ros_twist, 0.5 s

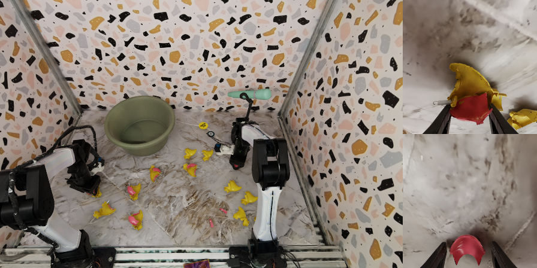R 392 -279 17, -2 0 -100, 94 -34 -2, 53. L 240 358 36, -10 7 -99, -27 -96 -4, 44. Camera -161 -72 876, 65 -4 -76, -2 -100 3

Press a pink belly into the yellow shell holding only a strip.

right_twist: {linear: {x: 0.000, y: 0.000, z: 0.000}, angular: {x: 0.00, y: 0.00, z: 0.00}}
right_gripper: {position: 0.000}
left_twist: {linear: {x: 0.001, y: 0.000, z: 0.000}, angular: {x: 0.00, y: 0.02, z: 0.00}}
left_gripper: {position: 0.059}
